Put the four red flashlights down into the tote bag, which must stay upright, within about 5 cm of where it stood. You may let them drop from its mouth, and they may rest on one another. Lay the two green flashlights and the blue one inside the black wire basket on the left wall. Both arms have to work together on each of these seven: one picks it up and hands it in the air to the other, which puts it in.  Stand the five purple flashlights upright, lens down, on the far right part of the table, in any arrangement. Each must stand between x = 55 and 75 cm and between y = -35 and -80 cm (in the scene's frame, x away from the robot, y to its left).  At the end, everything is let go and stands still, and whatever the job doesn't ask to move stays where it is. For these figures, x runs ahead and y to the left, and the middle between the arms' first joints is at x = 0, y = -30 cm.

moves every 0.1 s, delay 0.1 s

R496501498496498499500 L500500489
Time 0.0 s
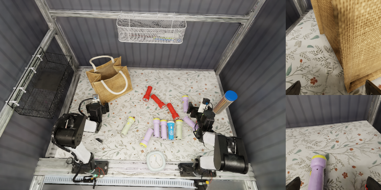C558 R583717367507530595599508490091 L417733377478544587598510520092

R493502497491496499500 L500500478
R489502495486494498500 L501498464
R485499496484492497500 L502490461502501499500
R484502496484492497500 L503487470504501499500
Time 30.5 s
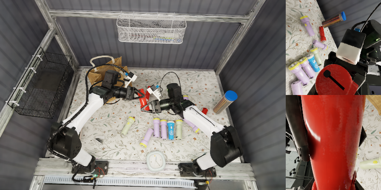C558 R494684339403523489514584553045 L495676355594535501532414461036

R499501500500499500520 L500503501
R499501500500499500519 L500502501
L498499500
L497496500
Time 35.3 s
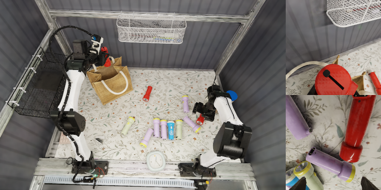C558 R583721346490599505589511456075 L440658417539547579590498457036

R519505495495508492500 L496493503503499500490
R518505495495508493500 L499495502
R518505494496508493500 L500498501
R517504494496507494500
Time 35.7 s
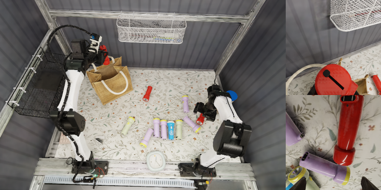C558 R586722346495600503588506453075 L439656418538544581591500458036

R514503494497506495500
R511502494497505496500
R509501494497505496500
R508501493497505497500
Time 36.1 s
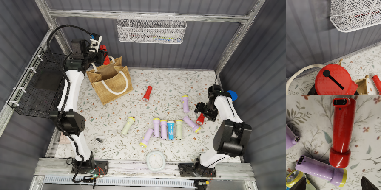C558 R588723346497600502587503451075 L439655418538544582591500458036

R508501493497505497500
R508501493497504497500
R507501494497503498500
R504501494497502499500
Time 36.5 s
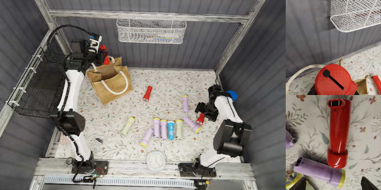C558 R589723346499600502586502449075 L439655418538544582591500458036

R501501495
R500501496
R499500497
hold
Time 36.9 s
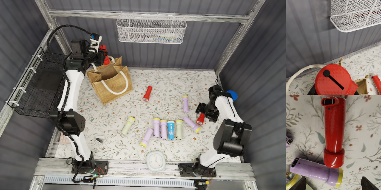C558 R590723345500600500585500448075 L439655418538544582591500458036

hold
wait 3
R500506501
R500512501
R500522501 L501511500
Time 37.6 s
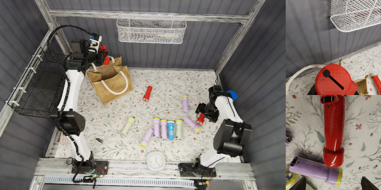C558 R590723344500600499585500448075 L439655418538544582591500458036

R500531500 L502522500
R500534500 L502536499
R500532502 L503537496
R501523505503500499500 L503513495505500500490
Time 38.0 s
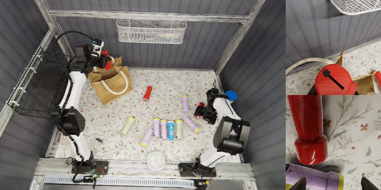C558 R590732343499600497585499448075 L439673419538551577591496458036

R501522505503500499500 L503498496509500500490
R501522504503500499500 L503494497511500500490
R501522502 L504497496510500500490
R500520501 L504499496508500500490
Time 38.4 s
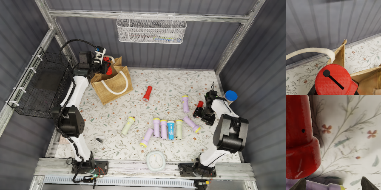C558 R590738344499600498585499448075 L439681418538550578591497458036

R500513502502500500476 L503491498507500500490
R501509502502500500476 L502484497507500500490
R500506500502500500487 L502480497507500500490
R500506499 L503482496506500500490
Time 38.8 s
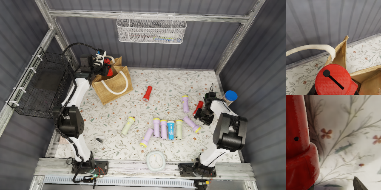C558 R590740345500600499585500448053 L439683419538548579591498458036

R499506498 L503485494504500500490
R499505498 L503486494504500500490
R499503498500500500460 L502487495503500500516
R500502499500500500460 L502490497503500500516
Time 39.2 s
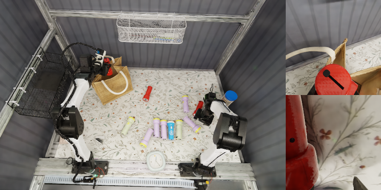C558 R590741344500600499585500447043 L439680418538546580591499458036

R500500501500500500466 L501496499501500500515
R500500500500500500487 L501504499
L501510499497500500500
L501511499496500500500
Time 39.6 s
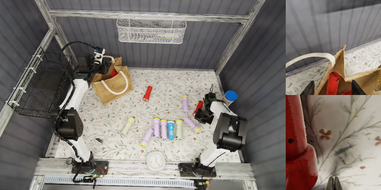C558 R590741344500600500585500447000 L439676418538542583591501458051

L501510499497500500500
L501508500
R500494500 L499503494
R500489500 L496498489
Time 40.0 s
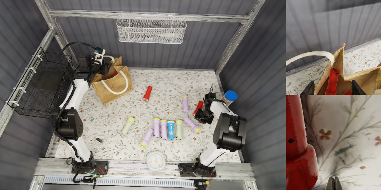C558 R590741344500600500585500447000 L439677418538543582591500458051

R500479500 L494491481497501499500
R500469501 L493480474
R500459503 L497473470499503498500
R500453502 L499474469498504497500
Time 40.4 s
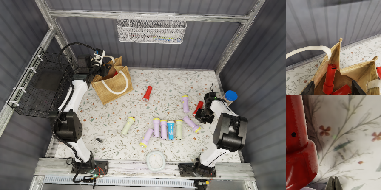C558 R590738344500600498585499447000 L439676413539545580590498457051

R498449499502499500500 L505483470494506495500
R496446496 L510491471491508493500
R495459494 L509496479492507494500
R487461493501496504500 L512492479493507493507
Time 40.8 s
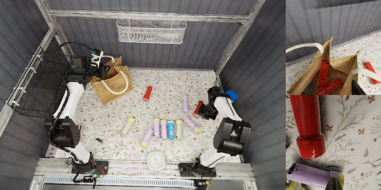C558 R591725346500600501585500447000 L441671405544548576588492453051

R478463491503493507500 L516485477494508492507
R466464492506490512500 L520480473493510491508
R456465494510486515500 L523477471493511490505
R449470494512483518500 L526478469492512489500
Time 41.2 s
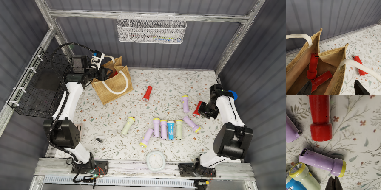C558 R586717344494600504587507451000 L444672399552552568584482449060

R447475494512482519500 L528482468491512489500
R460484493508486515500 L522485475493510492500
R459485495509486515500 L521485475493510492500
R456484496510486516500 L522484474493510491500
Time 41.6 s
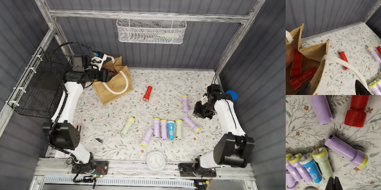C558 R572711343478597512591525466000 L451669391562554557577470444061

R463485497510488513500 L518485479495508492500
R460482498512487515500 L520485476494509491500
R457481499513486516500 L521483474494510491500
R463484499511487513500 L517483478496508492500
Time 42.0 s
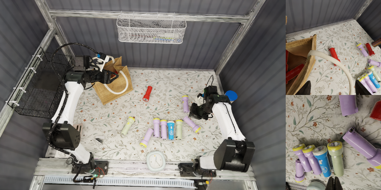C558 R563709341466593515590536476000 L455669386569554549572461442061

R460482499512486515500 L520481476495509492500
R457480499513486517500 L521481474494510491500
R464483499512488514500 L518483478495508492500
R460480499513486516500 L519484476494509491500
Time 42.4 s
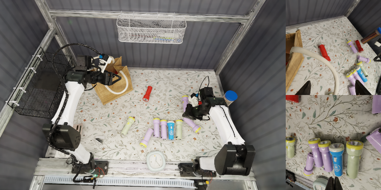C558 R553706340454587517587548489000 L461667381575552540565453440061

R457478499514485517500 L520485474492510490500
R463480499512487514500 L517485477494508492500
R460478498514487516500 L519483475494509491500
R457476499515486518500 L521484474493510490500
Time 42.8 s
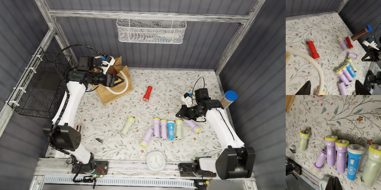C558 R543704340442580518581558503000 L465666375580551531558445440061

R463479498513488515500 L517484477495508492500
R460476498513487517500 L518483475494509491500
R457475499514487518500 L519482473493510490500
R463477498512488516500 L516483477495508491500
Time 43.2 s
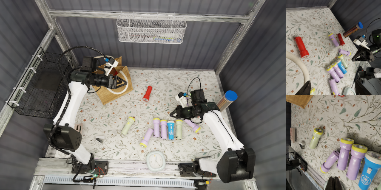C558 R533701339432571518573566517000 L470665370585548522551437441061

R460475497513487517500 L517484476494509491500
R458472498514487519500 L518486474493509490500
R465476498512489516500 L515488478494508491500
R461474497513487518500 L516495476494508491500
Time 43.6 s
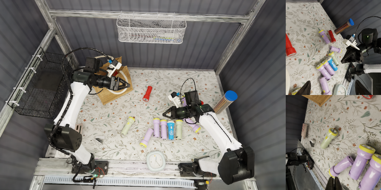C558 R522699338422561515562572530000 L475663364589544513542431442061

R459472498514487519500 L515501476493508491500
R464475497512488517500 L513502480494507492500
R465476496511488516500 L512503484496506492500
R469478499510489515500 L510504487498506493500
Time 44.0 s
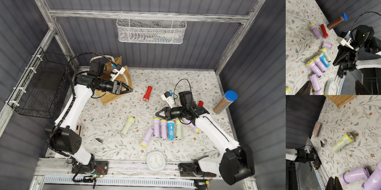C558 R513695337414549512549576543000 L480666358592540504536424446061

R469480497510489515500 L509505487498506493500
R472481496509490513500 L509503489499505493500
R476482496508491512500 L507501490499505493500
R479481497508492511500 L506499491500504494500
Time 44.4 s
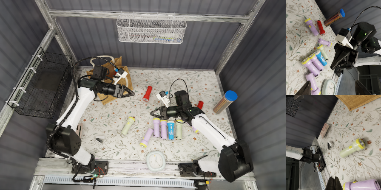C558 R506693337409540508539577551000 L482671355593537499532420448061

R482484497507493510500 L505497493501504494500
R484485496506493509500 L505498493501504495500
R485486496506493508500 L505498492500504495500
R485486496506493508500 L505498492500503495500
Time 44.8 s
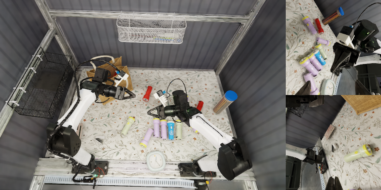C558 R501691337406534505532577555000 L483674354594535497529419448061

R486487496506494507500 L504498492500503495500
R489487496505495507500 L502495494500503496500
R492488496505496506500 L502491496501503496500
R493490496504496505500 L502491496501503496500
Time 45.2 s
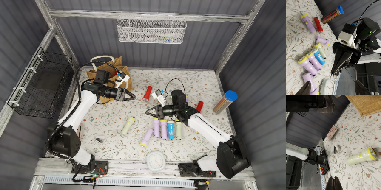C558 R499690338405532504528577557000 L484676353594534496528418449061

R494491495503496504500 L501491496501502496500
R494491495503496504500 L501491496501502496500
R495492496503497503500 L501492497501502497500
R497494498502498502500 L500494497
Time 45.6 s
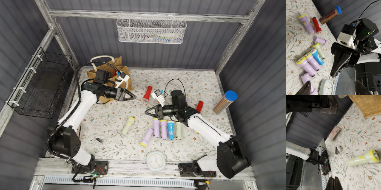C558 R498689337405530503525576559000 L484674353594532495526418449061

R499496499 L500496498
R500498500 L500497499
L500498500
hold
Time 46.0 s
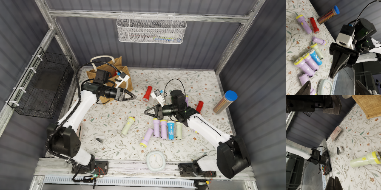C558 R498688336404528502523576560000 L484674352595531494524417449061

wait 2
R500499501501500500540 L499501499499497501500
R500499501501500500540 L499503497497494501500
R509503504499503497540 L499507495494490502500
R517506506496506494521 L499513496490486503500
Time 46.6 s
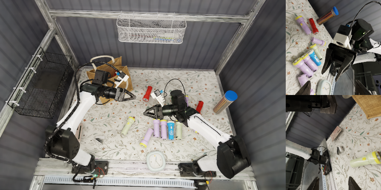C558 R498688336404528502523576560042 L484672350595530496524417449061

R529511509493510489514 L500515501490485503500
R540513512492514485500 L499515505490484503500
R533508509494511487500 L499512508493487503500
R534511507494511486500 L499510509495491502500
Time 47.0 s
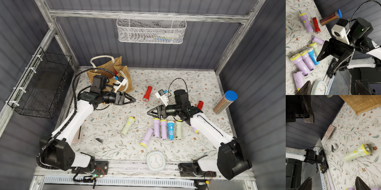C558 R507691339408538509537578551059 L484674347595532504530414460061

R537516507492512484500 L500509510497493502500
R533514506493511486500 L500511508497495502500
R536513506492512485506 L500512507498496502500
R539514506492512484506 L499511506498496502500
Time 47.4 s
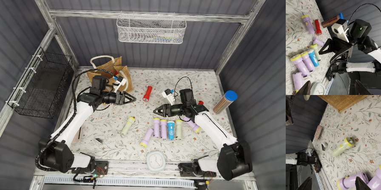C558 R514695342413548513549577541060 L484674348595532506531413462061

R534511505493510487500 L499510505499497502500
R537513505492511485506 L500506504
R539516504490511484506 L500503503
R533514504492510486500 L500502501
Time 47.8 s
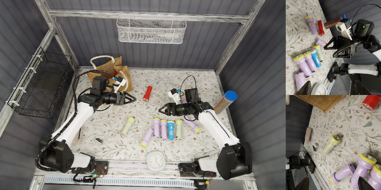C558 R524698344421559519561573530068 L484676349594533509534413463061

R536518505490511485506
R539522504488512483506
R534518504490510486500
R538518504489511485500
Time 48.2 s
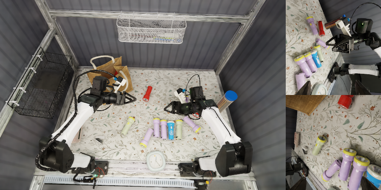C558 R534701347431569522572567517075 L484676349594533509534414463061

R540519503488512483500
R535516502490510486500
R538518502489511485500
R541519502488512484500
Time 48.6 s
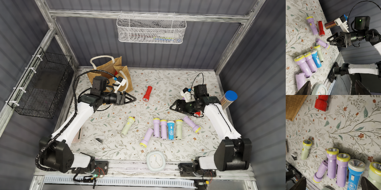C558 R544705349442578523581559503075 L484676349594533509534414463061

R535516502489510486500
R538517502488511485500
R541518501487513484500
R536515500489511486500
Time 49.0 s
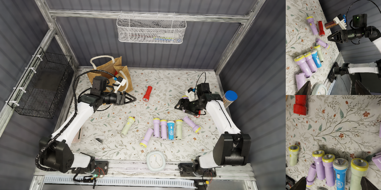C558 R554710352456587522588547489075 L484676349594533509534414463061

R539516500488513485500
R542517500487514484500
R536514499488512486500
R539516499487513485500
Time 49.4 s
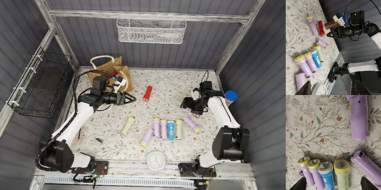C558 R563713355467593519590536478075 L484676349594533509534414463061

R541516498486514484500
R536513497488512486500
R537513496488512486500
R533512494488511487500
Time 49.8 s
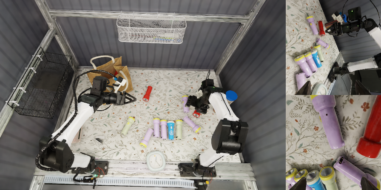C558 R573717358480597515591524466075 L484676349594534509534414463061

R533511496489511488500
R530510494489511489500
R526509492490509490500
R522507491491508492500
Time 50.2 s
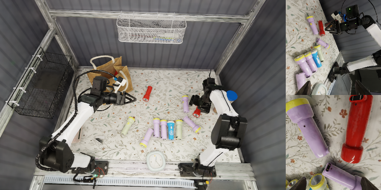C558 R580720359490599510589513457075 L484676349594534509534414463061

R520506491491507493500
R518505491491507493500
R518505491491506494500
R517505490492506494500
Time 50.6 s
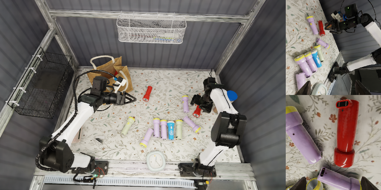C558 R584722360495600507588508453075 L484676349594534509534414463061

R516505489492506494500
R513504489492505495500
R511503489493504496500
R509503489493503497500
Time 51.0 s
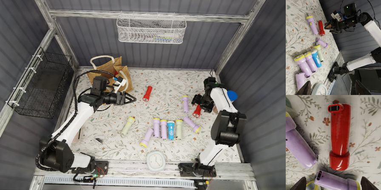C558 R586722361498600506586505450075 L484676349594533509534414463061

R508502488493503497500
R508502488494503497500
R508502488494503497500
R507502489495502498500
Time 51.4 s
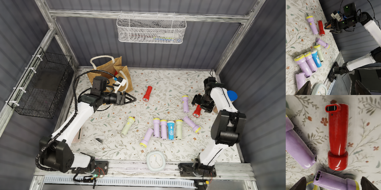C558 R587722360499600504586503449075 L484676349594533509534413463061

R504502492496501499500
R502502495
R500501498
hold
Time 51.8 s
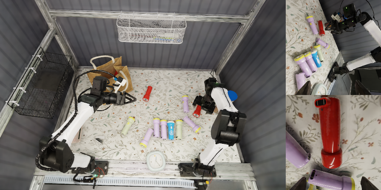C558 R588723357500600500585500448075 L484676349594533509534413463061

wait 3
R499509501
R498518501500499500500
R497532501500498500500
R497543500500497500500
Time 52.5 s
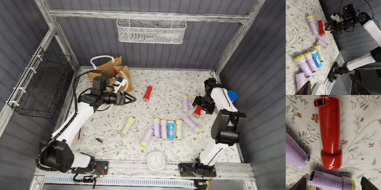C558 R588725357500600500585500448075 L484676349594533509534413463061

R496542502501496500500
R496536506503496500500
R497526508504496500500
R497520508504497500500
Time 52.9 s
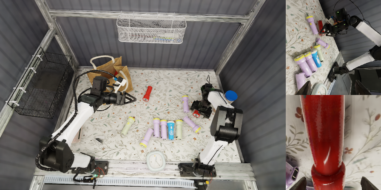C558 R588737356499600497586499448075 L484676349594533509534413463061

R497513505503497500477
R497508503502497500477
R497506501501497500487
R497505500
